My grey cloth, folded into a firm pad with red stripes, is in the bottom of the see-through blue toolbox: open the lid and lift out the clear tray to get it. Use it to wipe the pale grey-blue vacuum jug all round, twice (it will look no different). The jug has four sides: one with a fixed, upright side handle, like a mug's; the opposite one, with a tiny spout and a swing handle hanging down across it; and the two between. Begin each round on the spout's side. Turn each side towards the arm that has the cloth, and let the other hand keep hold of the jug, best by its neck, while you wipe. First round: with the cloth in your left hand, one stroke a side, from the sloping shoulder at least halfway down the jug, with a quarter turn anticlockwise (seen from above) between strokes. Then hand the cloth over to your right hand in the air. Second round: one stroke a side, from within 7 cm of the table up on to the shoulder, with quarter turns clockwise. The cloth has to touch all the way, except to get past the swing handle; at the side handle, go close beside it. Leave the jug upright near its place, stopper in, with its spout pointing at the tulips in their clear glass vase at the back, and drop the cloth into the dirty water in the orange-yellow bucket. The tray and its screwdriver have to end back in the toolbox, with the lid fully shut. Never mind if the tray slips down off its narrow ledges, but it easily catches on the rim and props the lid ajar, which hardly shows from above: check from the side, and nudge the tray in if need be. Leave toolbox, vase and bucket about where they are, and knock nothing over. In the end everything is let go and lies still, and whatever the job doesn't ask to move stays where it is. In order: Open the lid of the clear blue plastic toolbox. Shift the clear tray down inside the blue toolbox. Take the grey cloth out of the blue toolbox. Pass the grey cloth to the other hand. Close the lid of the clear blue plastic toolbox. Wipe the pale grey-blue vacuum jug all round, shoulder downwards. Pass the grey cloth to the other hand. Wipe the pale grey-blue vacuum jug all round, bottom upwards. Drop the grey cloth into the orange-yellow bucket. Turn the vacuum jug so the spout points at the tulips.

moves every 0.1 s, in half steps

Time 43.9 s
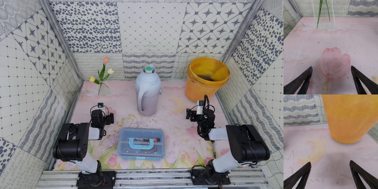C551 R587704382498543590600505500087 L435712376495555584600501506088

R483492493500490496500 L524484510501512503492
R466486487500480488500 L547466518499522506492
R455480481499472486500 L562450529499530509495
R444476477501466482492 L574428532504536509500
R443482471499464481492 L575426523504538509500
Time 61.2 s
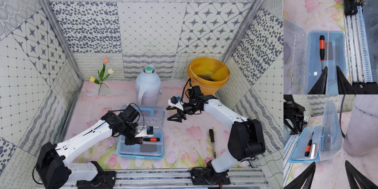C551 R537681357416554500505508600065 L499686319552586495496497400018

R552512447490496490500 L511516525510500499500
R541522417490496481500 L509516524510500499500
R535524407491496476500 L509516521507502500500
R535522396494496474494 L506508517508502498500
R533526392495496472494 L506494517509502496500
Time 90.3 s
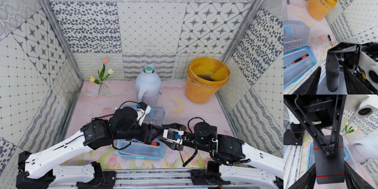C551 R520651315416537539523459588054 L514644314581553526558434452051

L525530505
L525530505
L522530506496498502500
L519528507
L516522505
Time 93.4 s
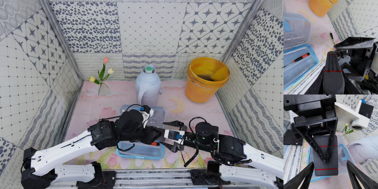C551 R521651314415536539522458588073 L515650314578557525562436454025

R537560484497486494500 L434440478502510501490
R531566486495486488500 L444440477504512498490
R535576488487484483500 L473462498508522502490
R541586494479480476500 L499490518513530510490
R546592497476482474500 L514502527514532513490
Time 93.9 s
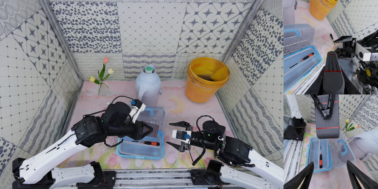C551 R530657318416539537521460589073 L507642316578557524560441446025

R548586500469482482500 L517502538522538513490
R546578504461480491500 L509500549527542513490
R533566499466482494500 L499486537524536507490
R526556503466482503500 L485480538528532507490
R519544507468482511500 L472482537529528510490
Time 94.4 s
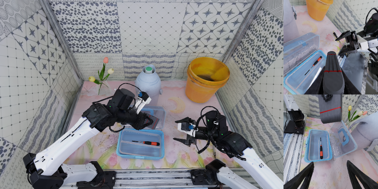C551 R540665325418547532520473594073 L507644328575563521557456430025

R525536521471490513500 L467484541526524511490
R514536531471488511500 L461486540527520513490
R502530536473482510500 L456486532526520515490
R501524549473482510500 L450484531526518515490
R495524557473480507500 L443480530526520515490
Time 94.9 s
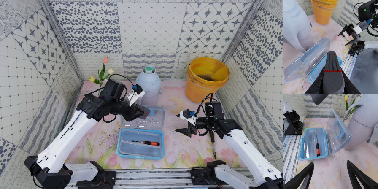C551 R545672340416550523522491597073 L496642338569567528556476421025

R486528552472474505500 L441482526528522516490
R480528539472474505500 L448484518524524514490
R482532538471476506500 L448486521523528511490
R485536538466478506500 L449484528523532509490
R488532532468482507500 L458484529519530507490
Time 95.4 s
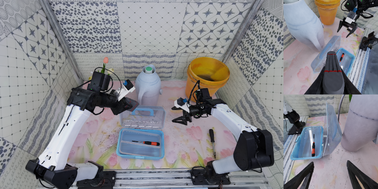C551 R542678356415553506510504599073 L482640347564569534551496414025

R492522509475488507500 L467490536515532497490
R495508481482492508500 L477494540510534490490
R496498470484494507500 L479498544509530484490
R497498473486494508500 L494494527506526485490
R496498475486496508500 L500490516506524482490
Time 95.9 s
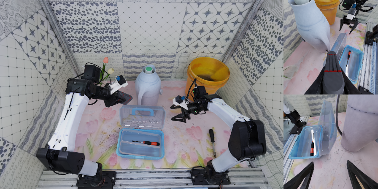C551 R541680358415553502507508599073 L475642357567567531541501409025

R495498476486496508500 L501484514507520481490
R498500480488498505500 L499486518504516481490
R499504486489498503500 L500492516501514482490
R501506491493500500500 L504490514501514482490
R500506496 L504488509500512484490
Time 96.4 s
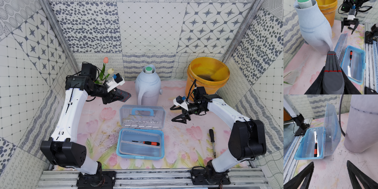C551 R541679355414550498505513599073 L472643362572563529535503406025

R501506498 L505486507500510484490
R500506500 L503486506500510484490
R500506500 L502488508498508483490
R500506500 L504488505497508485490
R500506500 L507488500496506486490
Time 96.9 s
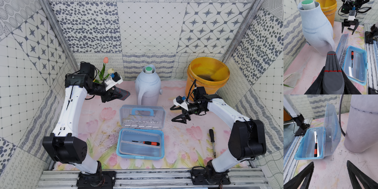C551 R541680355414550498505513599073 L471643364575560528533503406025

R500506500 L510486494496506486490
R500504500 L510484494495504488490
L510484494495504488490
L508486493495504488490
L507490495496504491490
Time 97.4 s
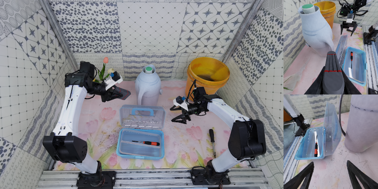C551 R541680355414550498506514599073 L471642364577558527532502405025

L505494496497502494490
L504496498
hold
hold
hold
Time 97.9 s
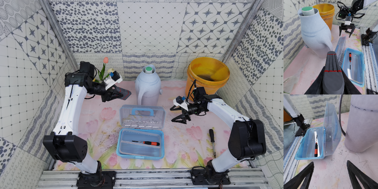C551 R541680355414550498506514599073 L472641364578557525531500405026

hold
R480500511502502501500
R457498522502506501500
R441498521
R433498519
R435498520
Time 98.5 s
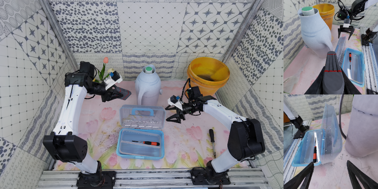C551 R532680356413550498506515599073 L472641364578557525531500405026

R438498519503504499500
R451498513505502499486
R465496508509502501486
R482488503519502499491
R490484497523502500500
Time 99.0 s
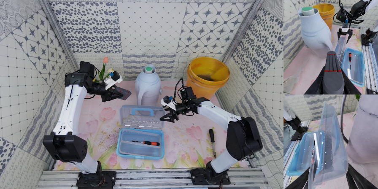C551 R525682356414551498507515599060 L472641364578557525531500405026

R492472486535502500500
R493456480546502501500
R493452473553502501500
R492452470555502502500
R491458467559504502500
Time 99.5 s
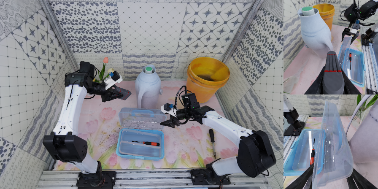C551 R525680348415553510507493600060 L472641364578557525531500405026

R491462467559504502500
R492468465560504500500
R493472468560506500500
R495478469562506501500
R495480469562508501500
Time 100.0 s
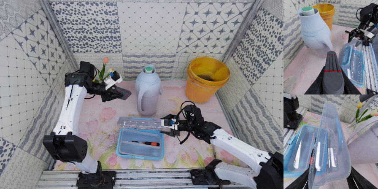C551 R524679336416548525506463593060 L472641364578557525531500405026

R496484470562508501500
R497486473561510503500
R500488477562510504500
R498488480563512507500
R497484485562510508500
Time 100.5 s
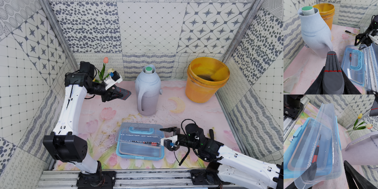C551 R523686325417542537503437578060 L472641364578557525531500405026

R495480488560510512500
R495482488551508511500
R495486485544506512500
R496496486534504506500
R499508486523502500500
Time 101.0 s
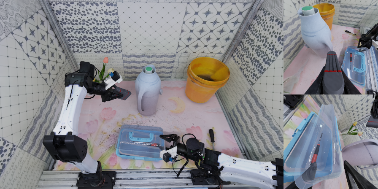C551 R523690319417532546502420560060 L472641364578557526531500405026

R523514488513502494500
R545522487507504488500
R565518487502506489510
R570510492501508491510
R552508498501506491506
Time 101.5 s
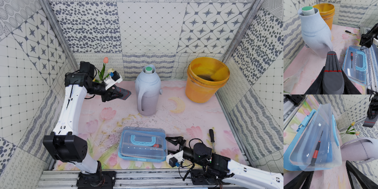C551 R532691316418530549503418557069 L472641364578557526531500405026

R548478509497510494510
R548452514491510495510
R535436511496508502506
R517442503500502507500
R502474492
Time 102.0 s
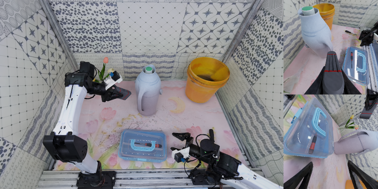C551 R539687319423536553504420560078 L472641364578557526531500405026

R500482493
R498472499505498507500
R496466502508500509500
R496466502508500509500
R498468503507500508500
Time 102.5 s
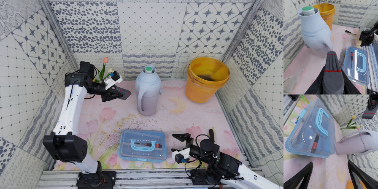C551 R539687318423537551503421561078 L472641364578557526531500405026

R498474503506500506500
R498484503504500505500
R499494502
hold
hold
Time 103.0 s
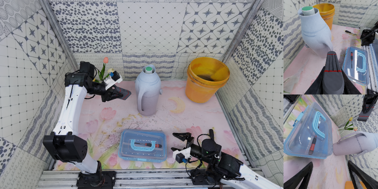C551 R539684318421534552505420559078 L472641364578557526531500405026

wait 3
R500504500
R500504500
R500506500
R500506500
R500504500
R512478511497500498508
R523452520494500499508
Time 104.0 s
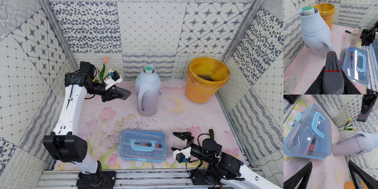C551 R540683320422533553506420559083 L472641364578557526531501405026

R517414538488512505505
R498394538484518512500
R480398542477524516500
R483404557474536522500
R487400571476546525500
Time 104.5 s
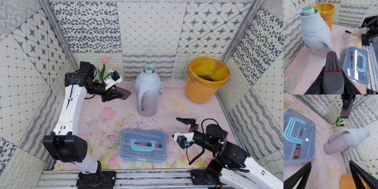C551 R539662330428533561521426564085 L472641364578557526531501405026

R488394576478550529500
R483392581482552536500
R482394582482552538500
R479400580484552539500
R475402578486552540500
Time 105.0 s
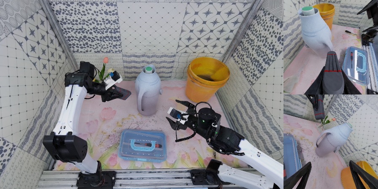C551 R533644344442529576551440562085 L472641364578557526531501405026

R473406574488550544500
R473410574490550545500
R472418572492550546500
R468416567492548549500
R464426562494548550500
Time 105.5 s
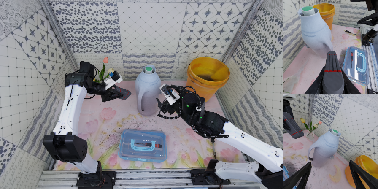C551 R524630359458523588577459548085 L472641364578557526531501405026

R462434561494546550500
R460444558496546551500
R461450556497546549500
R458458552499546550500
R457462554499546550500
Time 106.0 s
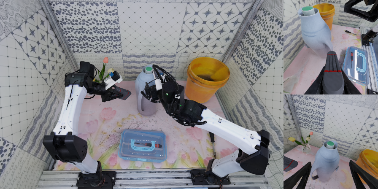C551 R513621370475517595595484528085 L472641364578557526531501405026

R464476562496548542500
R471488569494548531500
R483500562491542520500
R498518555489538507500
R509530544488532500500
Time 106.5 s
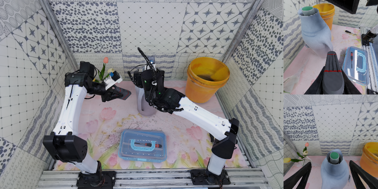C551 R504616382494515599600503506085 L472641364578557526531501405026

R515532541489528496500
R514530527491520492500
R510530522492516493500
R510528519492514493500
R506524522494516494500
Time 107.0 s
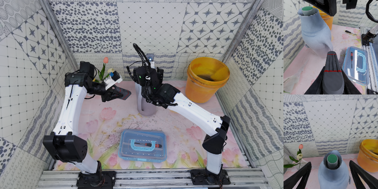C551 R505618387502518598600504497085 L472641364578557526531501405026

R505524524492516493500
R505528524493514492500
R506530522492514491500
R508530518492512491500
R506526513493510492500
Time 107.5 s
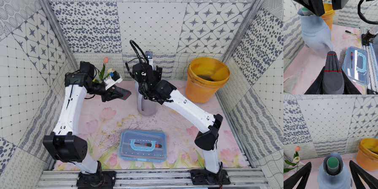C551 R505618391508519598600504491085 L472641364578557526531501405026

R508526507493508492500
R507522504495508493500
R504520505495508493500
R504520505497508494500
R504520505497506494500
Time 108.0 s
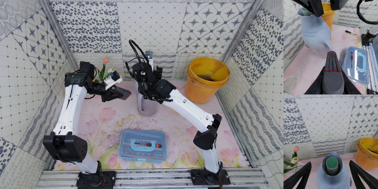C551 R506619391510520598599504489085 L472641364578557526531501405026

R502522504495504493500
R501518503497504494500
R501516503496502495500
R499506502
R503494499
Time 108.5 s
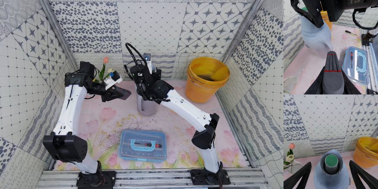C551 R506623392512522597599499488085 L472641364578557526531501405026

R503488499
R503490499
R501492498
R501492498
R501492498
R501492498
R501492498
R501492498
R504512505506502506500
R506530510511506509500
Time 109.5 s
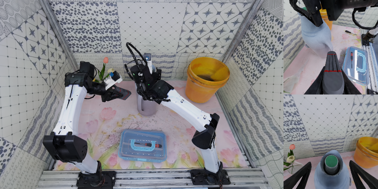C551 R506624392513522597599500487085 L472641364578557526531501405026

R507548516505504503500
R508536518502502501500
R509510512
R508500518
R504502521
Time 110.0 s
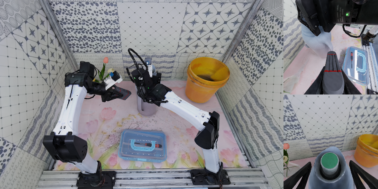C551 R507631396515521597599501484085 L472641364578557526531501405026

R504502525
R502504524
R496504523
R493506519
R494510522499500497500
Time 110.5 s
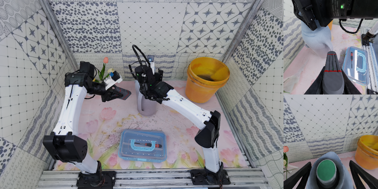C551 R509629399514520597599503485086 L472641364578557526531501405026

R493516524
R493520524497500494500
R492524518495498493500
R491524511495498493500
R487524506495496493500
